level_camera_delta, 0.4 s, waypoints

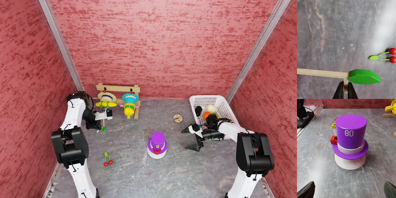R 217 756 417, -93 36 -3, -4 -1 100, 90. L -273 739 478, 28 96 2, 30 -7 -95, 4. Camera 888, 1 72 69, 100 -2 0

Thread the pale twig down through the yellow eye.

R500500500500500500501 L571468471492486471496
